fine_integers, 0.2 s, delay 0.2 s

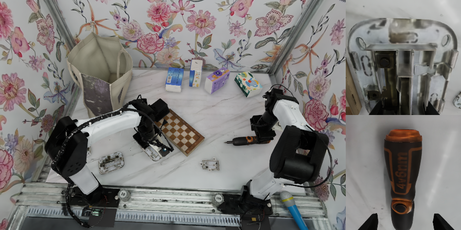R 276 -371 82, 2 0 -100, -99 -15 -1, 62. L 214 98 87, 0 -2 -100, -72 69 -1, 42. Camera -150 -14 859, 55 2 -83, 4 -100 0
27607,-37122,8249,-23753,20413,-184,6160,21371,9792,8671,12262,-28896,249,4237

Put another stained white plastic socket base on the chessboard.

27601,-37123,8259,-23750,20419,-183,6202,31952,1271,8921,15830,-27225,266,0
